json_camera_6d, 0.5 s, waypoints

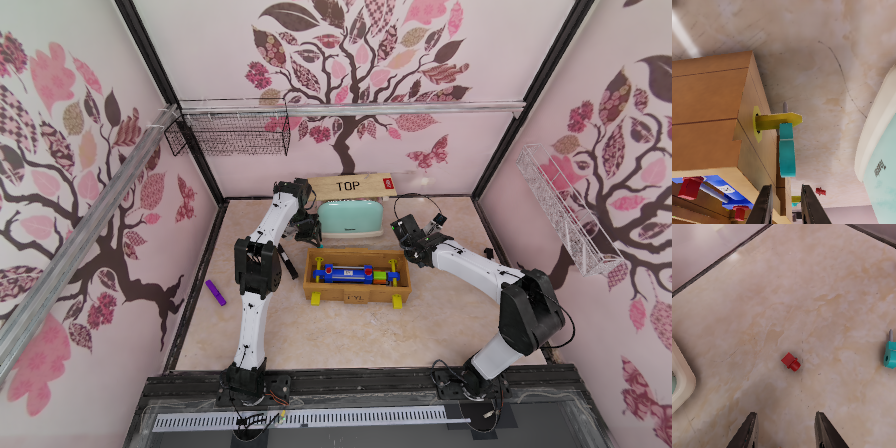R 287 63 899, 40 -8 91, 76 58 -28, 35. L -64 61 945, 38 63 67, 17 -77 62, 17. Camera 888, -1 -64 -77
{"right": {"position": [0.287, 0.063, 0.899], "rotation": [0.512, -0.807, -0.293, 0.760, 0.585, -0.282], "gripper": 0.035}, "left": {"position": [-0.064, 0.061, 0.945], "rotation": [-0.908, 0.126, 0.400, 0.166, -0.767, 0.620], "gripper": 0.017}}

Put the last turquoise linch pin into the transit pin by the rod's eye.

{"right": {"position": [0.387, 0.129, 0.932], "rotation": [0.481, -0.760, -0.437, 0.560, 0.650, -0.514], "gripper": 0.036}, "left": {"position": [-0.063, 0.061, 0.946], "rotation": [-0.908, 0.123, 0.401, 0.169, -0.768, 0.617], "gripper": 0.016}}
